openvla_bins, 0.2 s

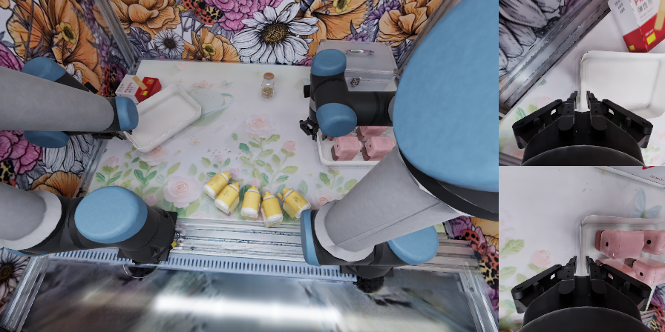R 234 -102 772, 19 46 87, 98 -9 -17, 20. L -423 -112 780, 13 34 93, 71 -69 14, 20. Camera 689, 0 -47 -88

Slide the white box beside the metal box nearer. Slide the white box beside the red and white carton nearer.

129 128 130 128 128 128 62 128 129 129 128 128 128 60
